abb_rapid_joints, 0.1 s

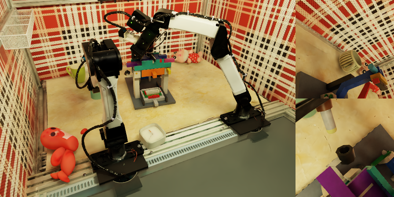R joints 58 123 134 -67 20 5, 331 109 251, 56 25 -79, 65 -73 22, 0. L joints -1 90 33 51 29 -51, 419 214 188, 85 -52 -11, -23 -54 81, 22. Camera -517 394 640, 75 -32 -58, -39 -92 0
T_ROB_R: MoveAbsJ [57.5,123.4,133.9,-66.6,20.0,5.2], vmax, fine, tool0;
T_ROB_R: g_MoveTo 0.0;
T_ROB_L: MoveAbsJ [-0.7,90.4,32.7,51.1,29.4,-51.0], vmax, fine, tool0;
T_ROB_L: g_MoveTo 22.5;

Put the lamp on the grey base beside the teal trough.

T_ROB_L: MoveAbsJ [-2.3,91.5,32.2,56.9,27.1,-50.4], vmax, fine, tool0;
T_ROB_L: g_MoveTo 0.0;
